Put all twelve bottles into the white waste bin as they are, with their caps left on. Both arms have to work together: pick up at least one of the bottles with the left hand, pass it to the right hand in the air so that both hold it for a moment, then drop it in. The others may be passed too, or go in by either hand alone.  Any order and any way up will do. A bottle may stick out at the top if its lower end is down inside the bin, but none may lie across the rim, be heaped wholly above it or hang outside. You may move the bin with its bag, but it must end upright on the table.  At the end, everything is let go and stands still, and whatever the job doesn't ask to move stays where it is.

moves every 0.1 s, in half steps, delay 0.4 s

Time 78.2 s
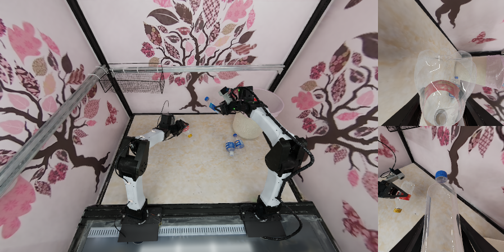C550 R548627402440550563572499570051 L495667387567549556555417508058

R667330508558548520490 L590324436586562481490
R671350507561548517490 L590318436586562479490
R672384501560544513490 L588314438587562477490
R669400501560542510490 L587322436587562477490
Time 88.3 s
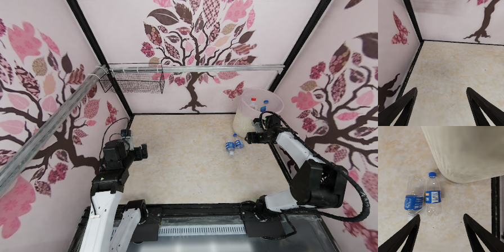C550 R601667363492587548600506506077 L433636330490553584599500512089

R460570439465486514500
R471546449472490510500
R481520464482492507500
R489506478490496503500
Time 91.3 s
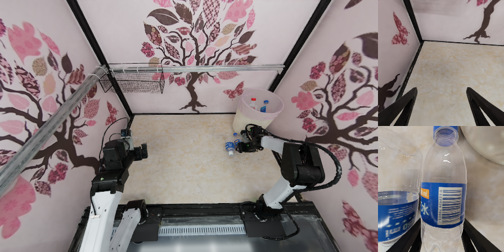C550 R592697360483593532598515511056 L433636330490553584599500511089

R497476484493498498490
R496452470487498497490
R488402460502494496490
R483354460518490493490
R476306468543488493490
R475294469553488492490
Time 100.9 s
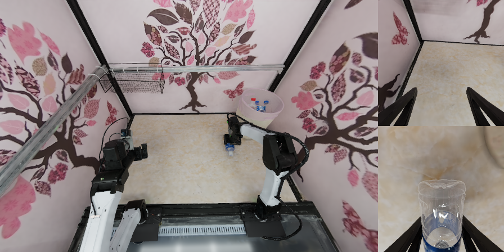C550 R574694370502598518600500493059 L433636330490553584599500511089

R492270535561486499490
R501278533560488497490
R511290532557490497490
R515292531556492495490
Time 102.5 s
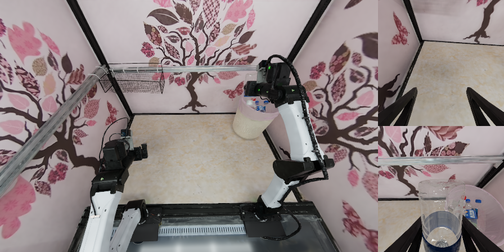C550 R583589396500543591600500500059 L433636330490553584599500511089

R548470543556504498490
R534462529544502497490
R517444517537500498531
R508446509527498498531
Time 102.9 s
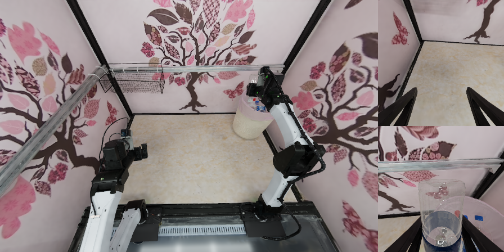C550 R598604416506529596600500493059 L433636330490553584599500511089

R498478491513496497523
R490508475502496499500
R476526439492492499500
R461508402490490498500
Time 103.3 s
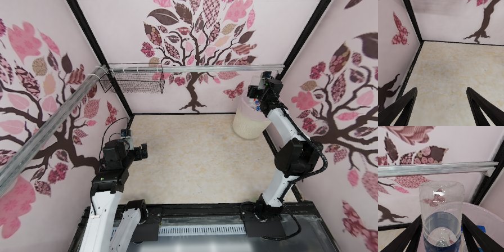C550 R603605420508516598600501492076 L433636330490553584599500511089

R445462361495486497500
R431432337497484497500
R423426328499480498500
R423442328496480498500
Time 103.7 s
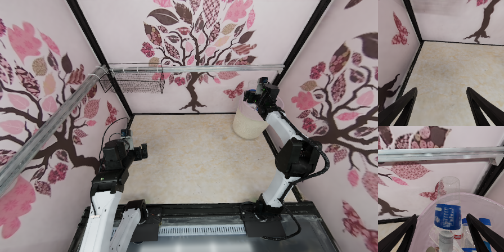C550 R602617417506524597600502493088 L433636330490553584599500511089

R433460343493482498500
R439472356493484498500
R449474381496486498500
R459476399499488498500
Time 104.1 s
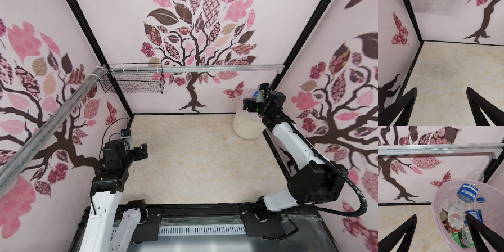C550 R591612393499529596600501501088 L433636330490553584599500511089

R474474428502492499500
R484476449504494499500
R496482470
R500486482
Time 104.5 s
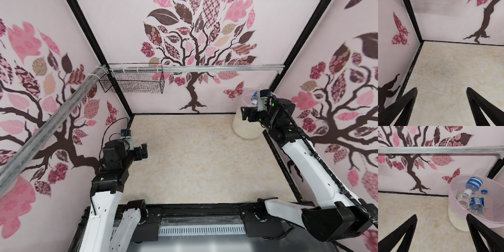C550 R580607372488532594599501512088 L433636330490553584599500511089

R503486487506502501500
R503484487507502499500
R501480489508502501500
R502480490508502501500
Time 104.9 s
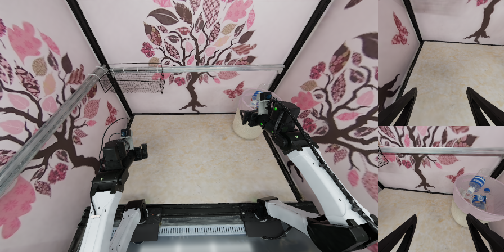C550 R576605365484533593599501516088 L433636330490553584599500511089

R505482496507502499500
R503488500
R503494503
R500496503
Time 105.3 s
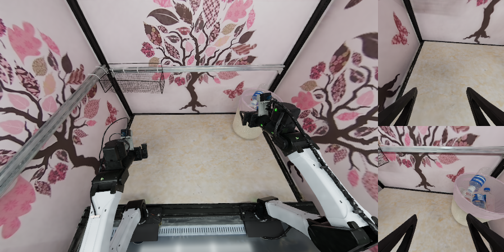C550 R576605364484533593599501516088 L433636330490553584599500511089

R500496503
hold
hold
hold
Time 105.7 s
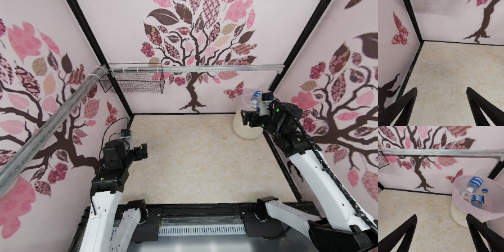C550 R577603363485531594599501515088 L433636330490553584599500511089

hold
R509492511497504515500
R518482522494510531500
R546478550490520547500
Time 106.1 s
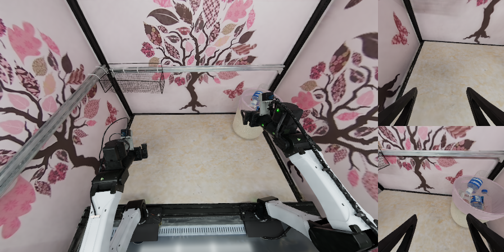C550 R577603363485530594599501515088 L433636330490553584599500511089

R571474574487528557500
R592486590482532564500
R594498596481530568500
R597510602481528568500
R598516606481528568500
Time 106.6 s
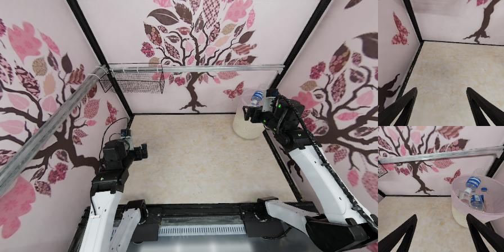C550 R582600368489529595599513508088 L433636330490553584599500511089

R589528605483522558500
R582542603484518550500
R560556588485512538500
R544558578486508527500
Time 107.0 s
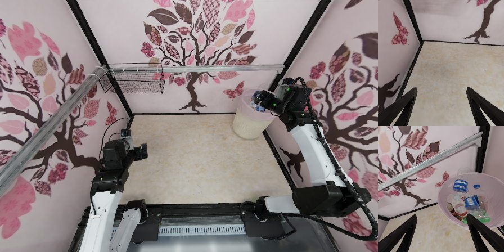C550 R600599386499533594590541487088 L433636330490553584599500511089

R523554553487502519500
R512546537489500515500
R507530518492498509500
R504514507495498507500
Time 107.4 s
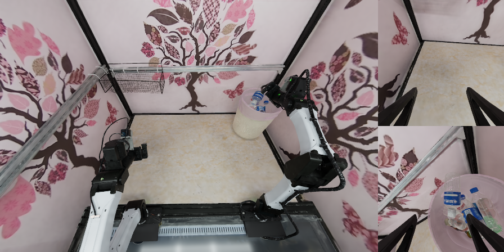C550 R615605403502539592577558474088 L433636330490553584599500511089

R504506502497498505500
R504504502497500505500
R506506501497500505500
R506506501497500505500
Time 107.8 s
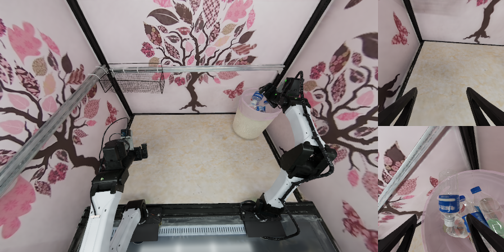C550 R617612409501543590574560471088 L433636330490553584599500511089

R504510502
R501510502
R498510501
hold
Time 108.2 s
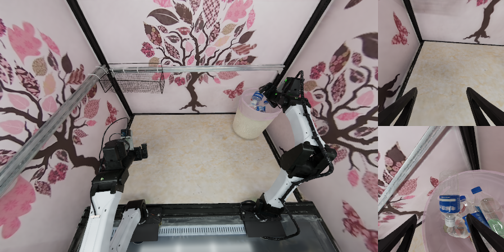C550 R617611409500543590574561471088 L433636330490553584599500511089

hold
hold
hold
R510500512504506492500
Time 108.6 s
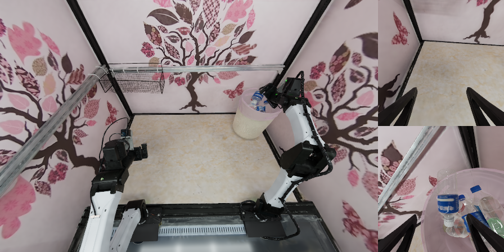C550 R617613409500544590573562470088 L433636330490553584599500511089

R522502523507512484500
R521518548508514481500
R516532567506512479500
R511542574504508483500
R504542574501506486500
R504530561504504489500
R505518553505504491500
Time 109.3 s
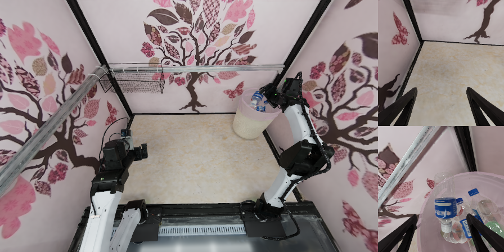C550 R620615412505544590573560467088 L433636330490553584599500511089

R505516537504502492500
R504516530502502493500
R501508520502502493460
R500502513502502493460
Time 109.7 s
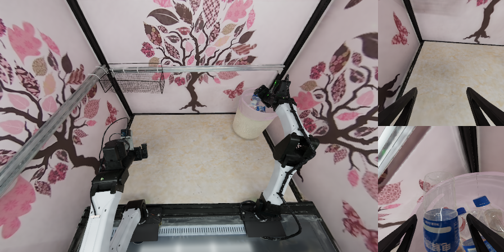C550 R620625423508545589575556465088 L433636330490553584599500511089

R498496507502502493470
R498496507502502493481
R497496505502500493481
R497496505502500493481
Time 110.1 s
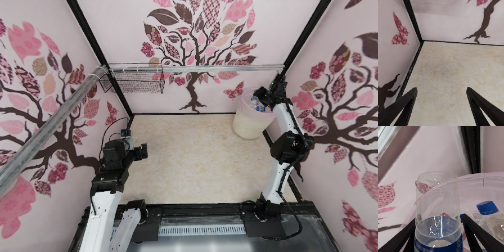C550 R621628427508545589575556465067 L433636330490553584599500511089

R498498504
R501496504
R501496504
R503498503
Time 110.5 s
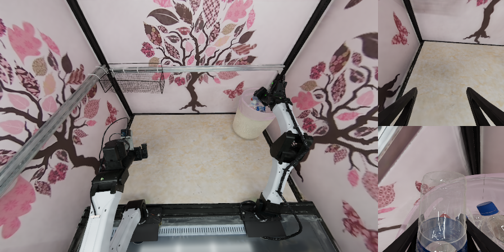C550 R621628427509545589575555464061 L433636330490553584599500511089

R501498502
hold
hold
hold
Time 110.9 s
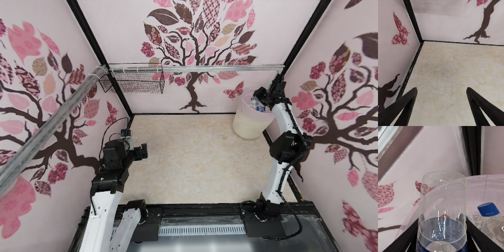C550 R621627428510545589577554465061 L433636330490553584599500511089

hold
hold
R499484496501496494490
R501466494501490486490
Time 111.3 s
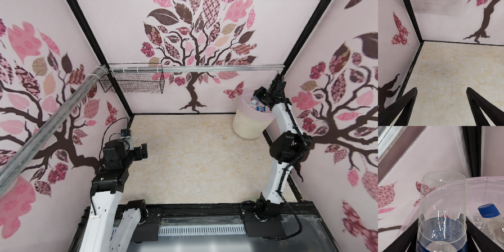C550 R621627428510544589577554465061 L433636330490553584599500511089

R511452488509484470490
R522448482513478456490
R533454465515476446490
R546432446522476438490
R552414437526478437490
R550412438529482437490
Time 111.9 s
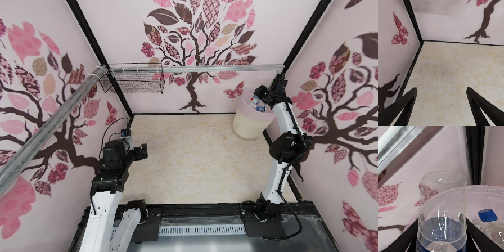C550 R621624429510541591582547469061 L433636330490553584599500511089

R533420449528482446490
R523434455526484453490
R516444463522488461490
R513454466520490468490
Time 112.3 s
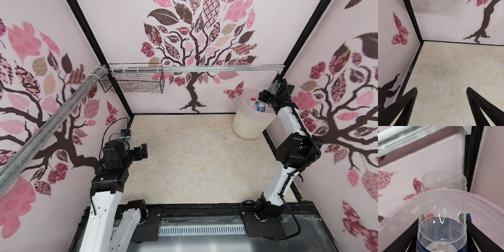C550 R629623422511536593594525479061 L433636330490553584599500511089

R510458471516492479490
R505458475513494487490
R501454479512496493529
R499454480509498495529
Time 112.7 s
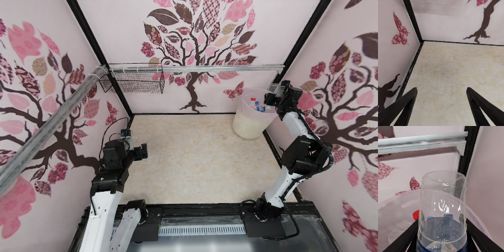C550 R634621417513527596599506485061 L433636330490553584599500511089

R501456479507498496522
R505460478506500498500
R502466467500502500500
R498474457495504504500
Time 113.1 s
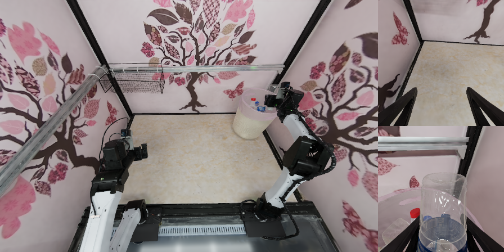C550 R634620416511523597599500488077 L433636330490553584599500511089

R481486433487506506500
R469502415479508509500
R438502390476506509500
R413488375481504508500
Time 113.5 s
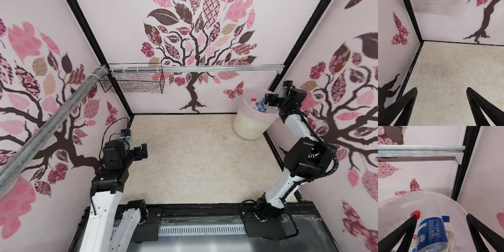C550 R635616414512520597599499488088 L433636330490553584599500511089

R386484368484498508500
R375486370484494508500
R373496377484490508500
R372510385482488507500
